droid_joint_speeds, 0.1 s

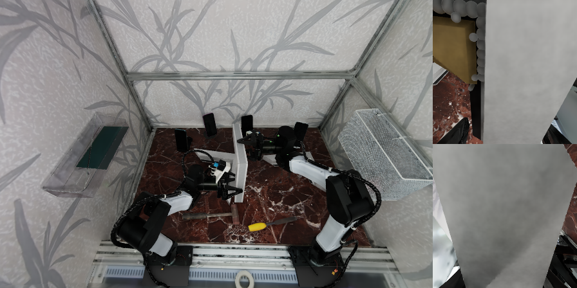R joints 20 104 68 36 -70 104, 366 0 288, -1 100 0, -24 0 -97, 59. L joints -28 88 31 54 61 -17, 236 9 205, 0 -100 -4, -93 -1 36, 74. Camera -89 80 892, 62 3 -79, 1 -100 -3

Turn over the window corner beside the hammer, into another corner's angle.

[-0.10, -0.04, -0.10, 0.13, -0.13, 0.12, 0.52, 0.29, -0.14, -0.11, -0.12, 0.23, 0.09, 0.19]
